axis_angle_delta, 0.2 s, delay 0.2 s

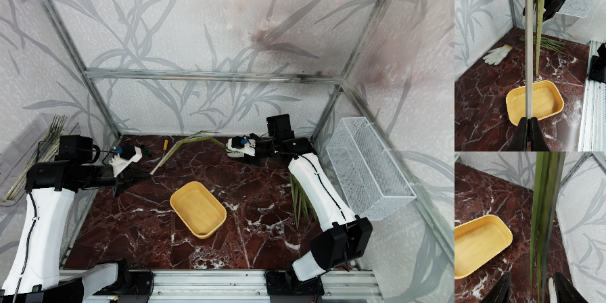R 350 -79 336, 28 82 -50, 90 -5 42, 44. L 236 192 359, 36 -79 -50, -91 -42 0, 6. Camera -109 -39 895, 64 -2 -77, 0 -100 3

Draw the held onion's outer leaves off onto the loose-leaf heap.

right position: 1.0 0.2 -0.7; rotation: -0.58 0.04 -0.81 0.8; gripper: 0.5
left position: 0.0 0.0 0.0; rotation: 0.79 0.26 0.55 0.3; gripper: 0.3
